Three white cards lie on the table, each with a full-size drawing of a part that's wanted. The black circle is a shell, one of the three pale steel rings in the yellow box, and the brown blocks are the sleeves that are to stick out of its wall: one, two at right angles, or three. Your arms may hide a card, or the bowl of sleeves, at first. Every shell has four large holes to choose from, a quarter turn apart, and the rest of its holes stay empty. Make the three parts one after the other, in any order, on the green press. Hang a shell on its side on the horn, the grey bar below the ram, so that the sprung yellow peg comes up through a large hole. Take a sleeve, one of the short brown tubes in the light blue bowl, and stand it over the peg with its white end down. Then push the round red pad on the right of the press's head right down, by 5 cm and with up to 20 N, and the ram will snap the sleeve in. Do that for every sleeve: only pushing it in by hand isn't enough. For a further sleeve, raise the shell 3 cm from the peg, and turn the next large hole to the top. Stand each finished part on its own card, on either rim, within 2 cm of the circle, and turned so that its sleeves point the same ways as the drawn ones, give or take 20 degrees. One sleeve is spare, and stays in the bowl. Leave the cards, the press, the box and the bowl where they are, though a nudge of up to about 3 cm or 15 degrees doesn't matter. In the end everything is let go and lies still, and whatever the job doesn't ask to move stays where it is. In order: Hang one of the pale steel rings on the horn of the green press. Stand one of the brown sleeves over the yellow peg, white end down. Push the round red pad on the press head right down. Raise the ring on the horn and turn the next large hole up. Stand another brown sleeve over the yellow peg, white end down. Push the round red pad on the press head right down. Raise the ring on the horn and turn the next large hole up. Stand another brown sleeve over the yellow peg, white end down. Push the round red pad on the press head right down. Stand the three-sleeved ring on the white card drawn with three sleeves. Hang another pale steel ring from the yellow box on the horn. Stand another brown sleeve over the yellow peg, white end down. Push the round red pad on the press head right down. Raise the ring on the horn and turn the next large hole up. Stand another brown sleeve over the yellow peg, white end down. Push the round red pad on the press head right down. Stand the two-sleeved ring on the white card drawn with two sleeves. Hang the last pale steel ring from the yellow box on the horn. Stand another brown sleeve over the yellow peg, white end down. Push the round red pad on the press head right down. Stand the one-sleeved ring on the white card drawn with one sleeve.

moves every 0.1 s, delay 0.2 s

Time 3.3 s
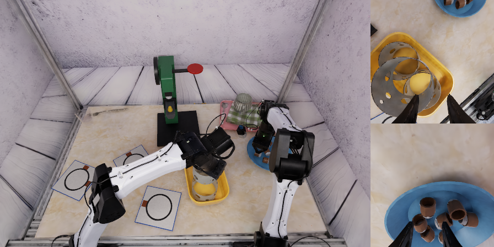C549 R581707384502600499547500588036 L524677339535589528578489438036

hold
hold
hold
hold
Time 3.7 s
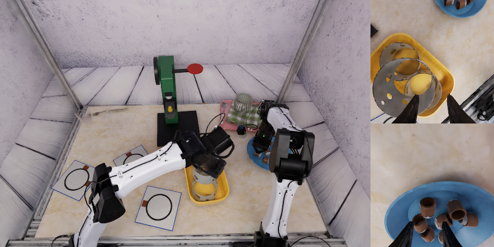C549 R581707384502600499547500588036 L523677339535589528577489438036

R499512503502500500500 L506510500500501501500
R498525504 L512518499501502501500
R498532501 L513525501
R498535498 L513526502
R499526498500500501500 L510520503500501500500
R500517500 L508513504
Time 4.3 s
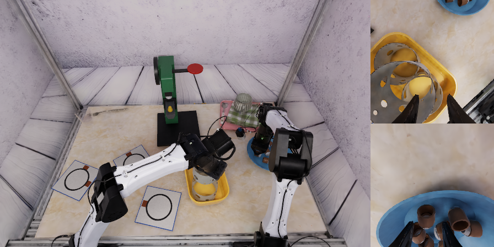C549 R580713384502600500547499588036 L525683340534590528577490437036

R500509500 L506506501
R500507499 L504503500
R499506496 L503501500
R499506496 L502502500
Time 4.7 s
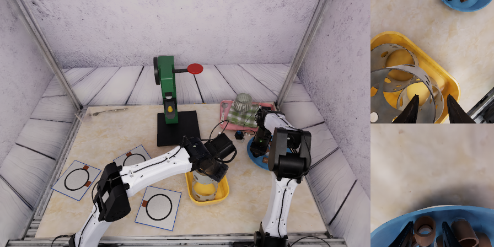C549 R580717385502600501546498589036 L527687341534590528577490437036

R499506495 L502502499
R499506495 L501502499
R499505496 L501502499
R500502498 L501502499
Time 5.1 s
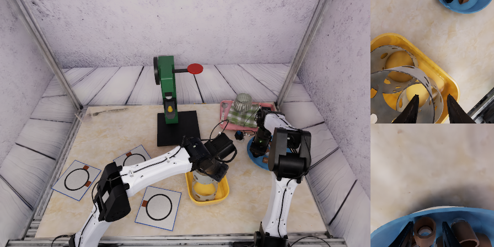C549 R580718385502600501546498589036 L527687341535589528577490437036

hold
hold
hold
hold
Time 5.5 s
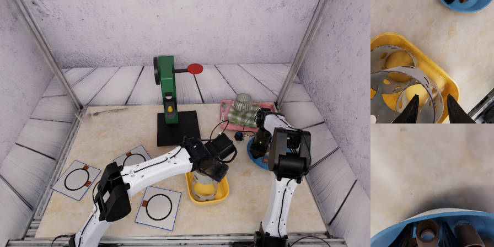C549 R580719384502600501546499589036 L527688341534590528577490437036

hold
hold
L501499499500500501464
L500499499500500501464
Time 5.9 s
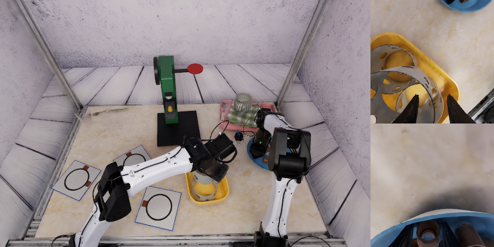C549 R580719384501600501546499589036 L527688341534590528577490437036

L500499500500500500485
hold
hold
hold
